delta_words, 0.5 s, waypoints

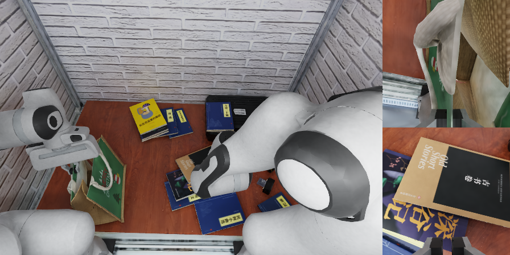R 109 786 410, -7 99 14, 74 -4 67, 8. L -383 669 347, 16 89 -43, 96 -4 27, 3. Camera 891, 2 78 63, 100 -3 0

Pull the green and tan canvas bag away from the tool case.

R right 0 open 2 L left 46 up 1 tipnear 1 ccw 4 tipleft 2 close 3
